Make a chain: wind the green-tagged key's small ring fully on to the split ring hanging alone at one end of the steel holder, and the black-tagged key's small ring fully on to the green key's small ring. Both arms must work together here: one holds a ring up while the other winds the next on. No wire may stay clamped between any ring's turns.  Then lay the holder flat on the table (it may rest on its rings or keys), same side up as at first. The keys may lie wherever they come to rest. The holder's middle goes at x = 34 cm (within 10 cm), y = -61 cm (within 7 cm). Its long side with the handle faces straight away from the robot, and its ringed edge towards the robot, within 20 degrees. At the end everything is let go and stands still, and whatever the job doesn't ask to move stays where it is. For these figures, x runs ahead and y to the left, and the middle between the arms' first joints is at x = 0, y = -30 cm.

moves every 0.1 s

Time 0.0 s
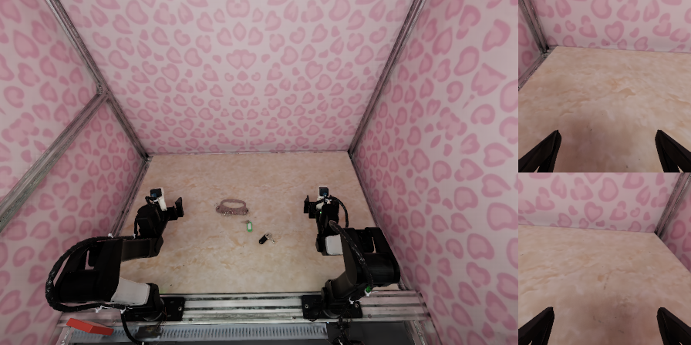C550 R565700378508526596599490494091 L404698374494532594600497507092

L513502498497507503460
L526503496494514505460
L537503494491521508460
L543499495492525509468
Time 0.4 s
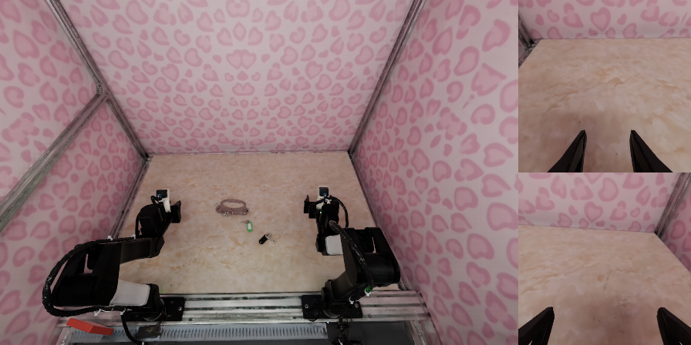C550 R565700378508526596599490494091 L408700373501538592600500499042

L545498495492526510478
L546502494490527510493
L546505492489527510500
L544504491489527510500
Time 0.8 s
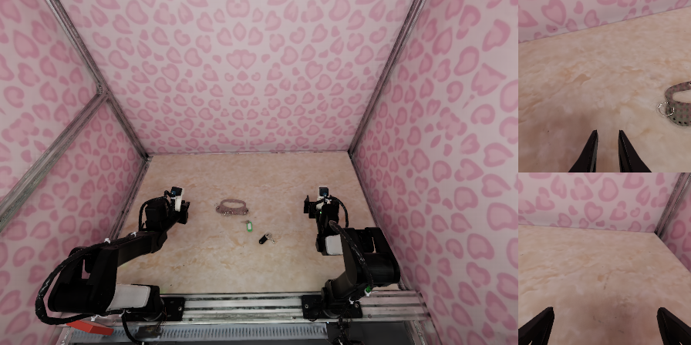C550 R565700378508526596599490494091 L423701372522549584595508471020

L544504489490527510500
L544505488490527510500
L544506488489527510500
L543508488488526510500
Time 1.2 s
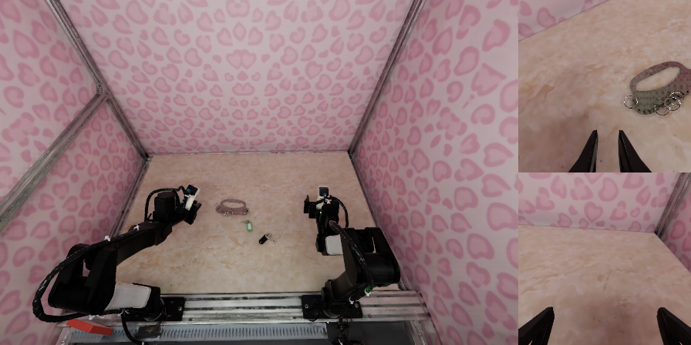C550 R565700378508526596599490494091 L435700371537559572584513447020

L543511487487526510500
L542512485487526510500
L541512484487527510500
L540511483487527510500
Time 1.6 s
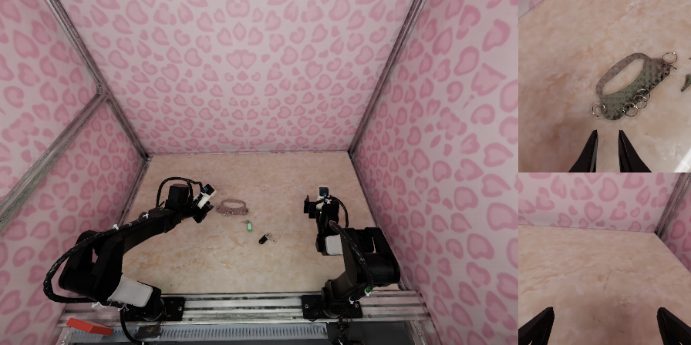C550 R565700378508526596599490494091 L447702370545568557569513429020

L540510482487527510500
L540510481486527509500
L539511480486527509500
L538511479486526510500
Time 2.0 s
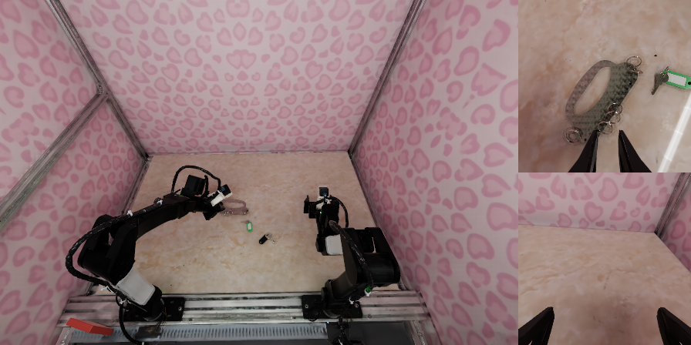C550 R565700378508526596599490494091 L461703369550579535546511412020

L538511478485526510500
L537510477485527510500
L523509479488519507500
L519509478488518507500
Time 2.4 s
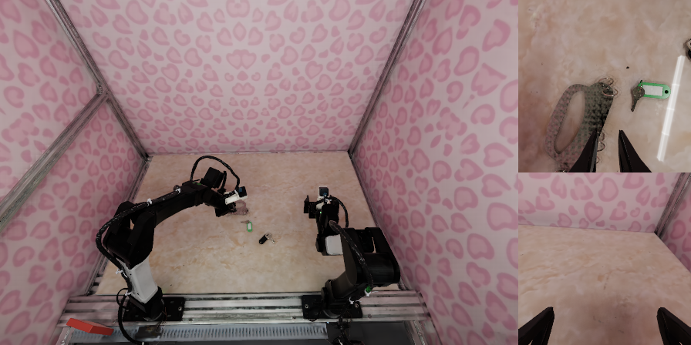C550 R565700378508526596599490494091 L473705368549585519526506404020

L516508477487517506500
L521506482488517506500
L515506481490513504500
L511506479490511504500
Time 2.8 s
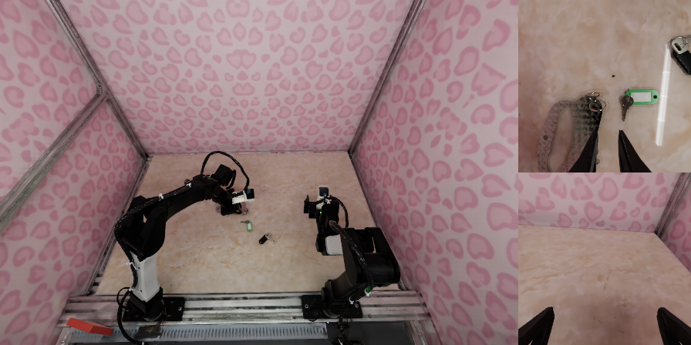C550 R565700378508526596599490494091 L479706367546588507513501401020

L509505481490510504500
L511504485491510503500
L510504484491510503500
L508504483491509503500
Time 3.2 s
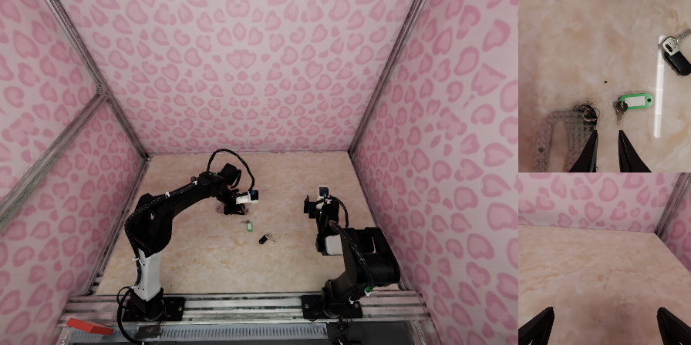C550 R565700378508526596599490494091 L482706366543590500504498400020

L508504483491509503500
L509504483491509502500
L507504483492507502500
L503504484492505501500
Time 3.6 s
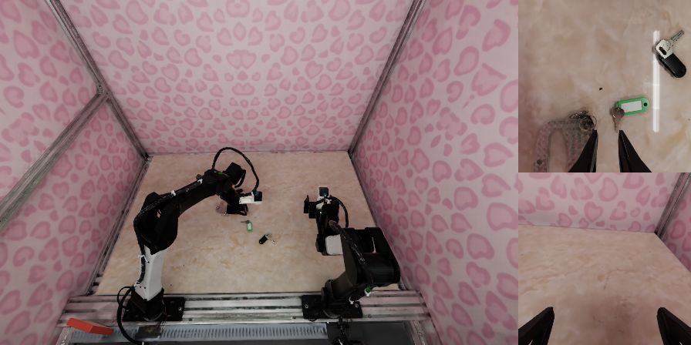C550 R565700378508526596599490494091 L485707365541591496499496400020

L501503485493504501500
L501502487494503500500
L501502488494503500500
L501502488494503500500
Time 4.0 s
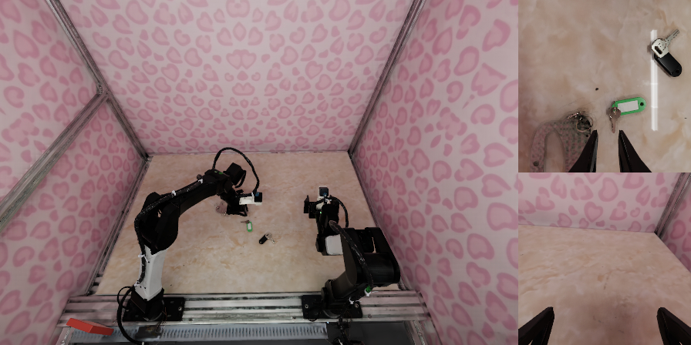C550 R565700378508526596599490494091 L485707364541591493498494400020

L501502490495502500500
L501501493497502500500
L501500496
hold
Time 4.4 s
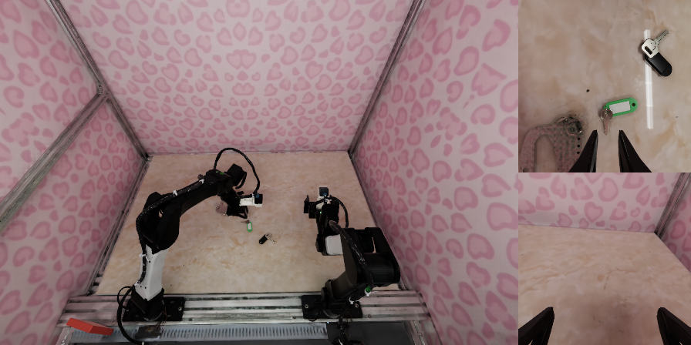C550 R565700378508526596599490494091 L485707362541591489496490401020

hold
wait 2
L501506500500497500500
L502511500500495500500
L502515499500494501500
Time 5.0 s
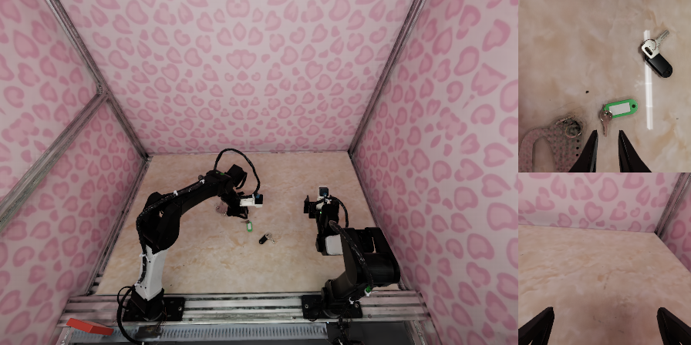C550 R565700378508526596599490494091 L485708362541591489496490401020

L502515499500493501500
L502513500500493501500
L501512502501493501500
L500512502501493501500
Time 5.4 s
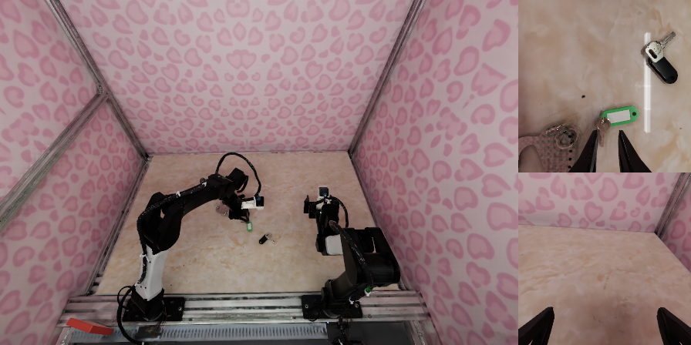C550 R565700378508526596599490494091 L487712361541590490500489401020

L499513502501493501500
L498510502501494501500
L498506503502495501500
L498503504502496501500
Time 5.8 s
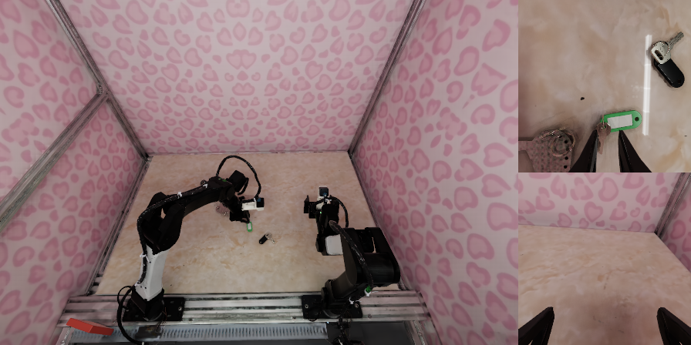C550 R565700378508526596599490494091 L487714360542590491503488401020

L498503503502497501500
L497502502502497502500
L497502502501497502500
L497501502501497502500
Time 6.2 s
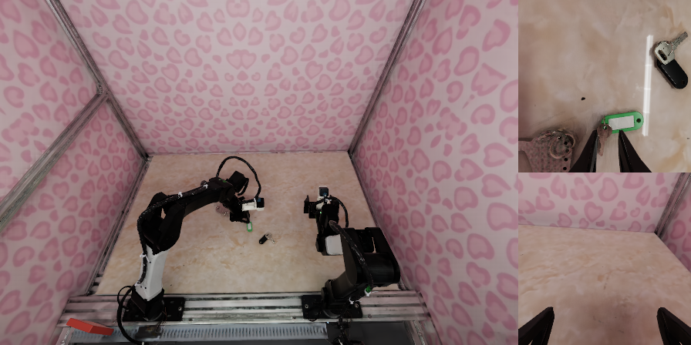C550 R565700378508526596599490494091 L487715361542590491505488401020

L498500502
L498499501
L499498501
L500496501
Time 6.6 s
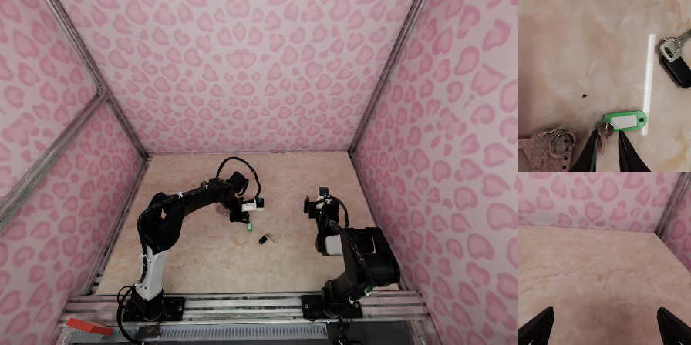C550 R565700378508526596599490494091 L486716361540591492507489401020

L501496501
L501496501
L501496501
L501496501
L501496501
L501496501
L501496501
L501496501
L501497500
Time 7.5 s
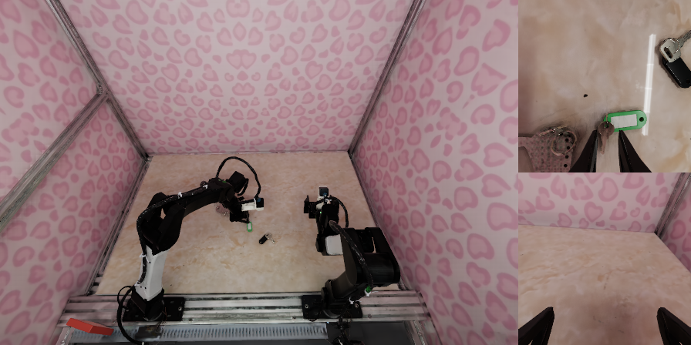C550 R565700378508526596599490494091 L486716361541591493507489401020

L501498500
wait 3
L502502500
L504504501
L505506501
L504505501
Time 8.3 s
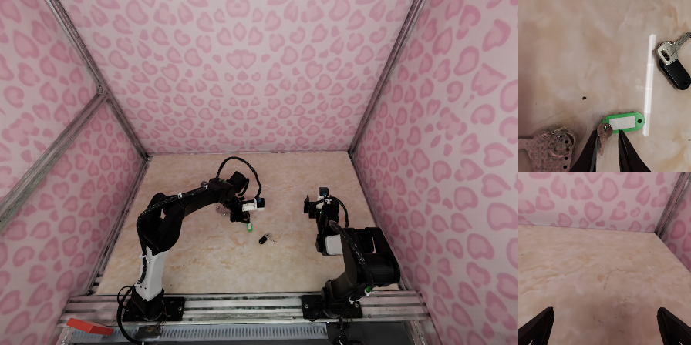C550 R565700378508527596599490494091 L487715361541591493506490401020

L503506502
L501506502
L501506502
L501506502
L501506502
L500506501
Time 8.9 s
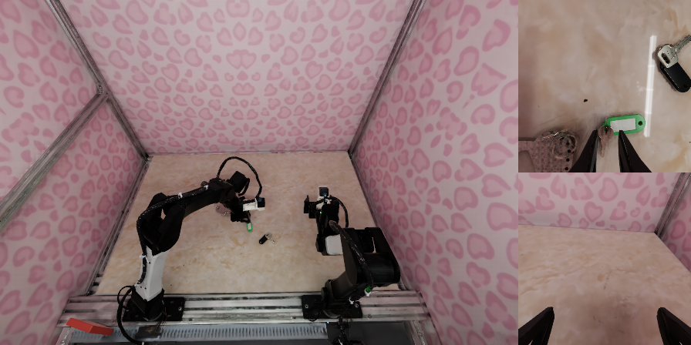C550 R565700378508527596599490494091 L488715361541591494506490401020

L500507501
L499507500
L499507499
L499506499
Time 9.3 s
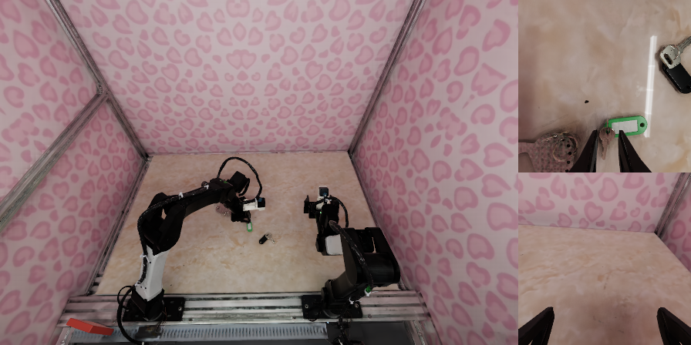C550 R565700378508527596599490494091 L488716361541591494506490401020

L499504499
hold
hold
hold
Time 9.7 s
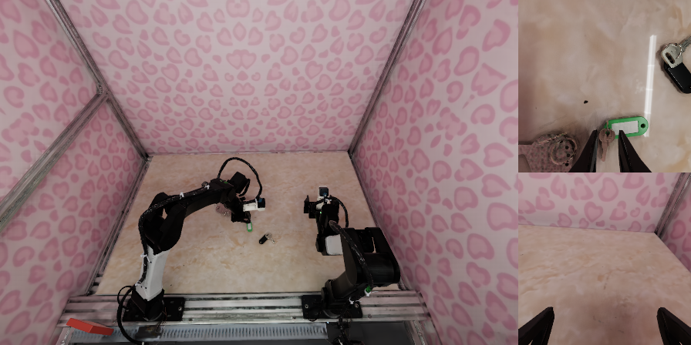C550 R565700378508527596599490494091 L488716361541591493506490401020

L500500500500500500480
L499501500500500500480
L500500500500500500495
hold
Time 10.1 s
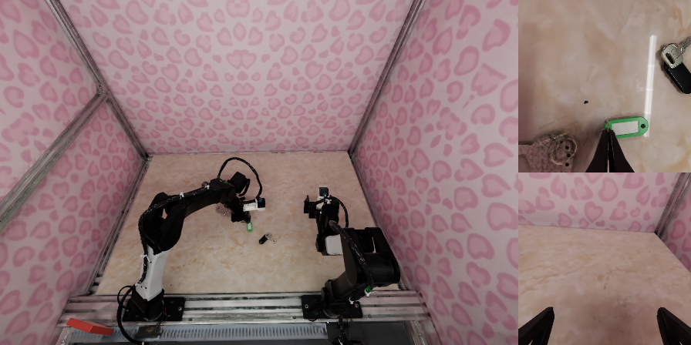C550 R565700378508527596599490494091 L488716361541591493506490401002

hold
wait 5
R490501500497498501460 L496486496
R479502501494497501460 L493472493
R470501501491496502460 L490459489
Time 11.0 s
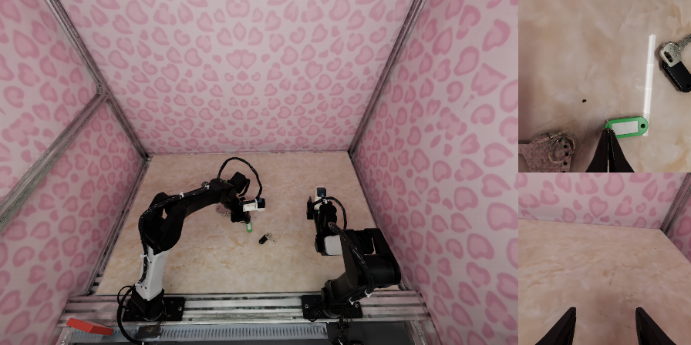C550 R561701378505531595599490498048 L487716360540591492507488401002

R477497503494498502460 L491457491
R479498503492499502469 L491448492504500498499
R477503502490499502489 L490445491505500497499
R472503502489498502500 L489446489505500498499
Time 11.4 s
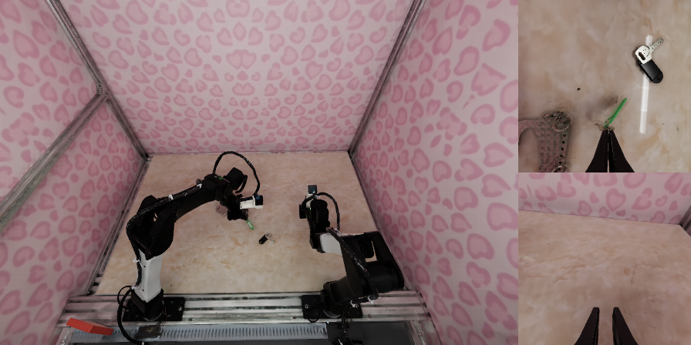C550 R554701378500537593600491503012 L485706358541591493507489401002

R467502502488497502500 L489451487511501496499
R464503501486497503500 L490458486517501495499
R473502500488499502500 L491471489516501496499
R472504499487499502500 L496474491519502495499
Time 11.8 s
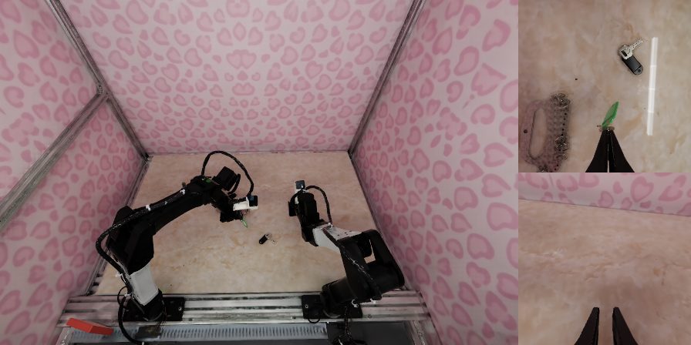C550 R540701379492548588599495512012 L481694352544590502506500400002

R470507498485498502500 L499474495523502493499
R474506499488499501500 L498479496519501494499
R471508499487498501500 L499471498522501493499
R468512497484498501500 L500468500525501491499
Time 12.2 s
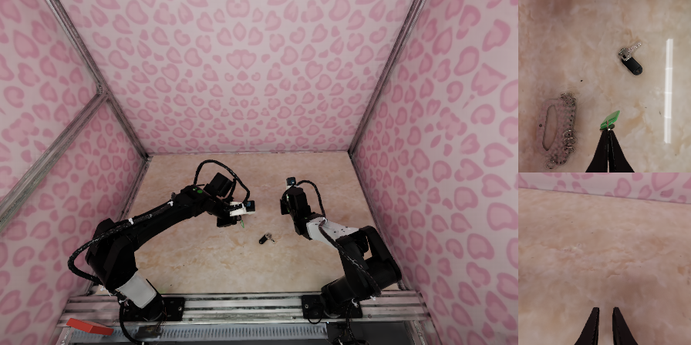C550 R532701379487555583599498516012 L480691349547587514505513401002

R473509498487498500500 L499475498521501493499
R470507498486497501500 L499471498523502492499
R468510496485497501500 L501468500526502491499
R471509497487497501500 L500474499523502493499
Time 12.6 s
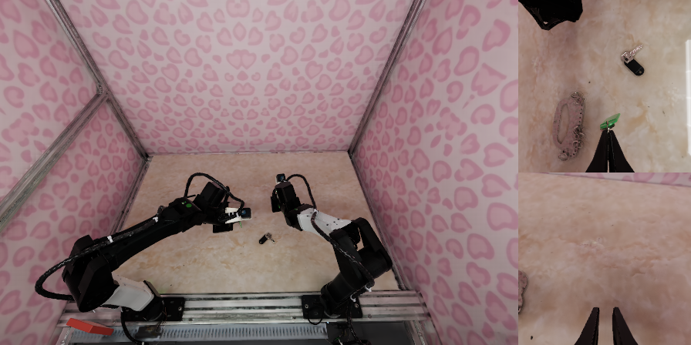C550 R520702380483565574598502521012 L478686344552581529504531405002

R466509496486496501500 L500469499524502492499
R465510495484495502500 L500466500527501491499
R470508496487496501500 L499472500523501493499
R466508494486495502500 L499468499524501492499
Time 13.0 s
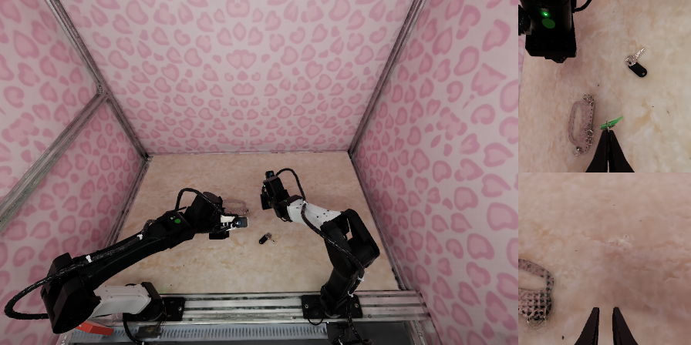C550 R510702380478571566597506525012 L477683341556573539503545411002

R464510492484495501500 L500464501527500490499
R469508495486495501500 L499470500523500492499
R466508493485495501500 L499466498525500491499
R465510491483495501500 L499462499527500490499
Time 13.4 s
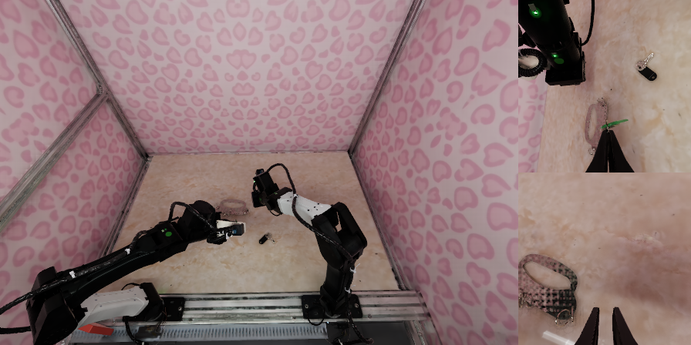C550 R499703380473578556595512530012 L476677338560561551504562421002

R470509492486495500500 L499468499523500491499
R467510490485494501500 L498464499524500490499
R466511489483494500500 L498461499526500489499
R470508492485495500500 L498466498523500491499
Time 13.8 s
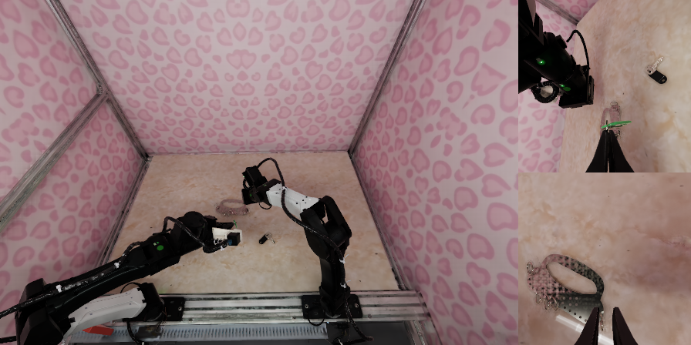C550 R490704381468583546593517533012 L476674335564550558505573432002

R466509490484494500500 L497462497525500490499
R466511486482494500500 L497459497527499488499
R472510488485495500500 L496465497523499490499
R472511486484494499500 L496462496523499489499
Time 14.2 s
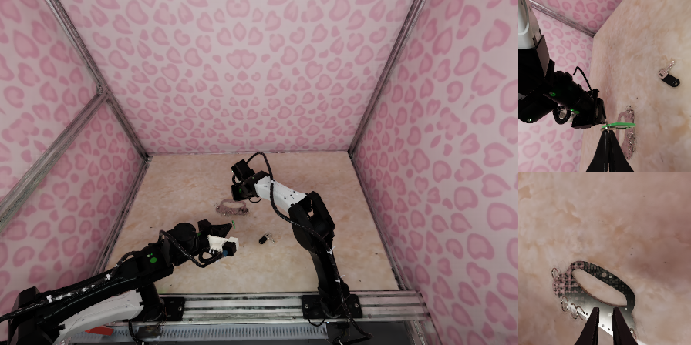C550 R477704382463587534590524536012 L475669332568534564507585447002

R474511484484494498500 L496460498523498489499
R472509488485495499500 L495463495523499489499
R482510485487496498500 L495467498518498490499
R487511483487496498500 L495467499516498490499
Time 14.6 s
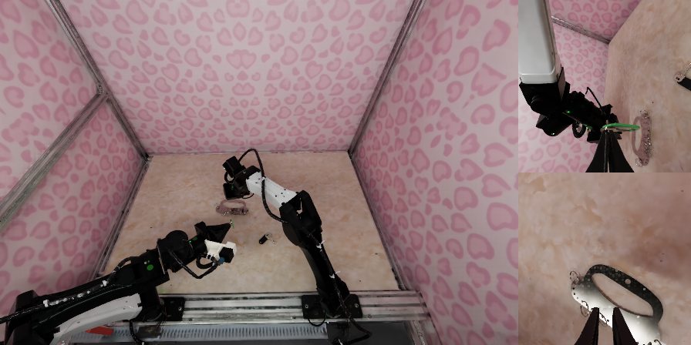C550 R469705382461589525588528538012 L474664330570522568510591460002

R489510484488497498500 L496468499515498490499
R487508487490497498500 L495471497514499491499
R488509486490497498500 L495473497513499491499
R490509486491497498500 L495474498512498491499
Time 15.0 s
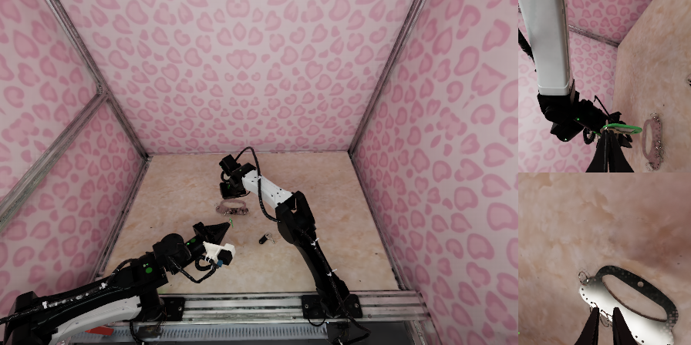C550 R465705382460589520587531538012 L474662329571515569512594467002

R491509487491497498500 L495475498512498491499
R492509487491497498500 L495476498511498492499
R491508488491497498500 L494475498511498492499
R494509486492497497500 L495475498510499492499
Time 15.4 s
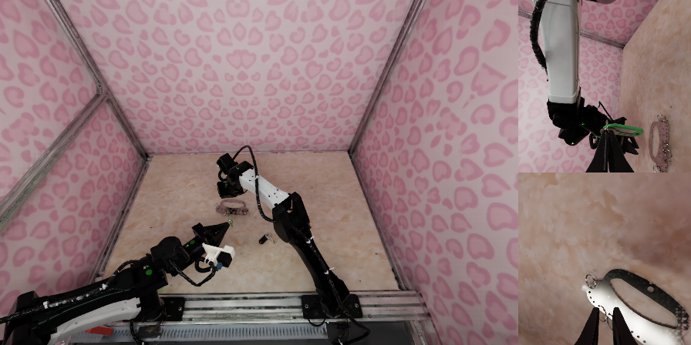C550 R461705382458590516586533538012 L474660328572509569514595473002

R497509486493498497500 L495478498508499492499
R500509485493498497500 L495480499507499492499
R500508487494499497500 L495482499506499493499
R500507489495499498500 L495482499505499493499
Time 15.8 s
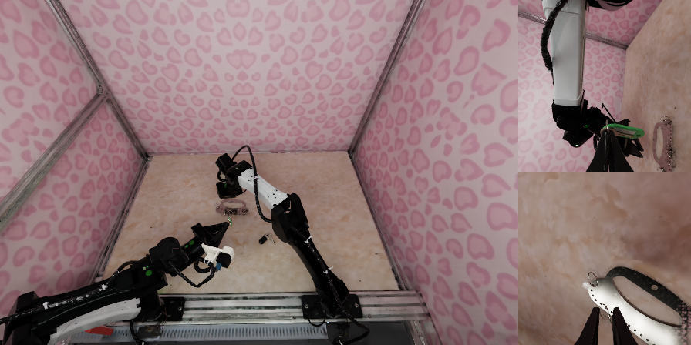C550 R461706381459590513586533538012 L474659328572507569515596475002

R500507490496499498500 L496482499505499493499
R500507491496499498500 L496484500504499494499
R500506493497499498500 L498489500503499496499
R500505496 L499495501502499498499
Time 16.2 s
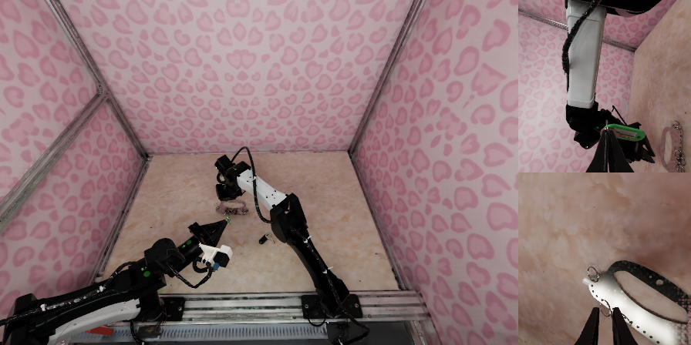C550 R461708379461592509586533538012 L473655328572500570520596479002

hold
R500497501
R499496502
R499497501
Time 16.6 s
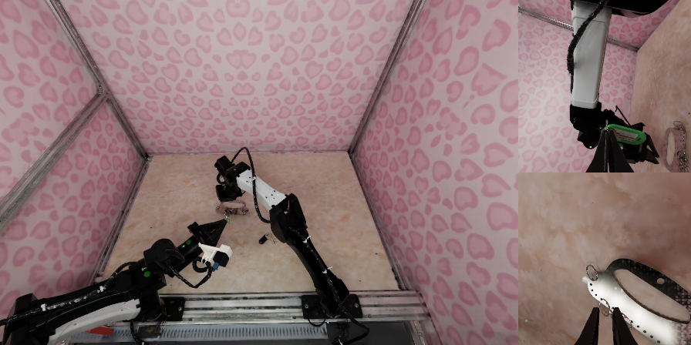C550 R461708378461592509587533538012 L473654328571499570521596480002

R500497501
R500498501
R500498501
R500498501
R500498501
R500498501
R500498501
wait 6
R496503501496499505500
R493508501492499510500
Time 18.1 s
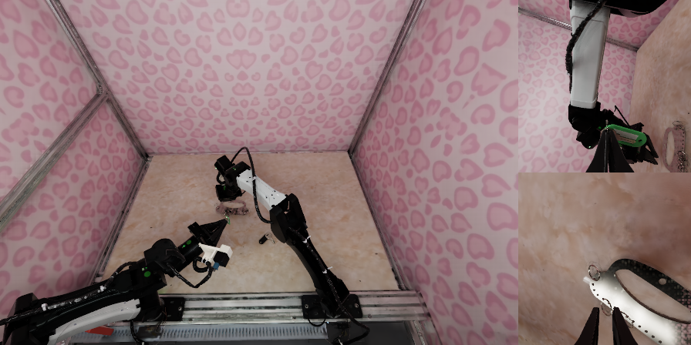C550 R461708378461591508586534538012 L473655328571499570521596480002

R490513502488498515500
R490521502485498516500
R494523502487499511500
R494523500487498511500
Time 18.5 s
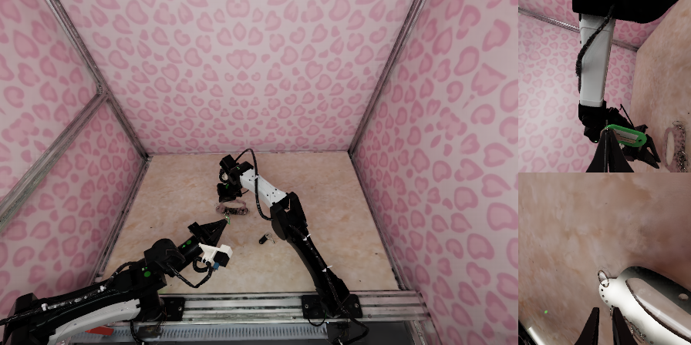C550 R458711379448585498580550534012 L473655328571499570521596480002

R491516499489498511500
R489511500490498512500
R492509500493498509500
R494511499492498509500
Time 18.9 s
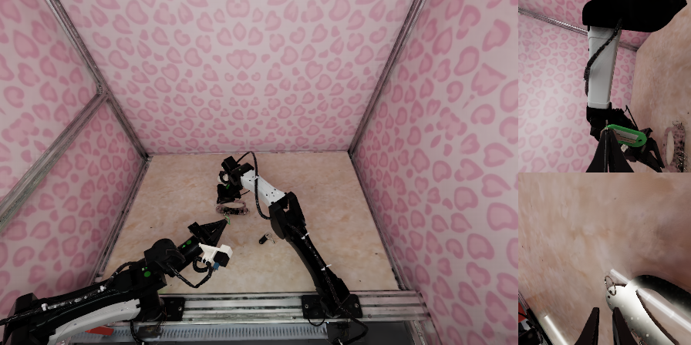C550 R455713378441580491575559532012 L473655328571500570520596480002

R496512501491499509500
R496515502490499509500
R496517502490499509500
R497514500492499506500
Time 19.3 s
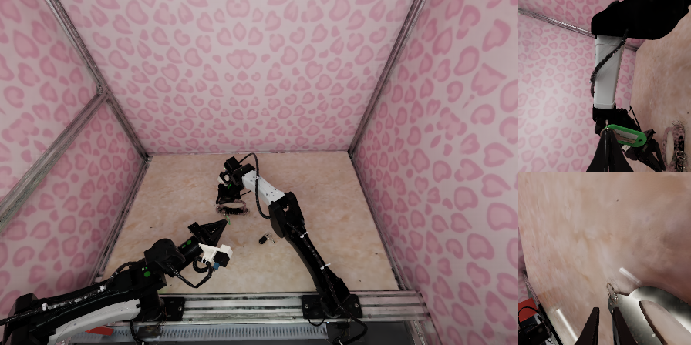C550 R454715379435574485569567528012 L473655328571500570520596480002

R498509498494499504500
R499505499496499503500
R500505498497500502500
R502508498497500501500
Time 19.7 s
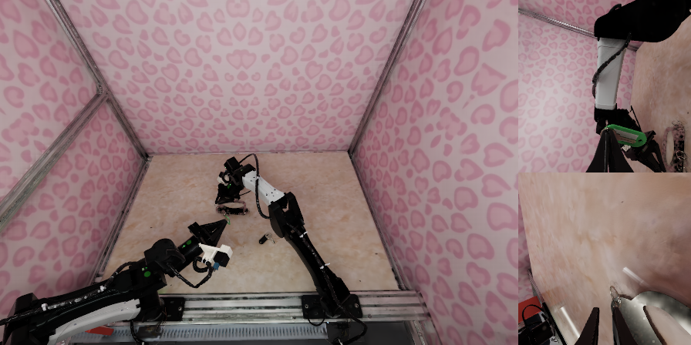C550 R453715379433572484567569527012 L473655328571500570520596480002

R503509498496500501500
R503507498497500501500
R502505499
R502506499
